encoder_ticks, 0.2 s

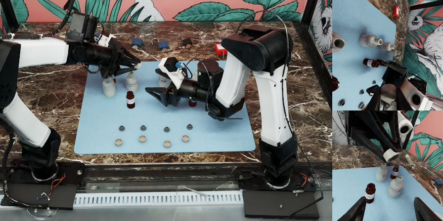R joints 39 111 27 79 -27 -14, 274 29 105, 38 92 -9, 91 -36 20, 70. L joints -20 72 41 -7 38 -59, 282 87 163, 35 -79 -50, 14 -48 86, 22. Camera -576 -33 862, 69 2 -72, 3 -100 0
2495,3312,2357,2943,1737,1884,70,1825,2871,2510,1967,2481,1374,22

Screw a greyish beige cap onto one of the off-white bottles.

2496,3313,2367,2977,1759,1915,70,1828,2951,2693,1608,2293,1238,0
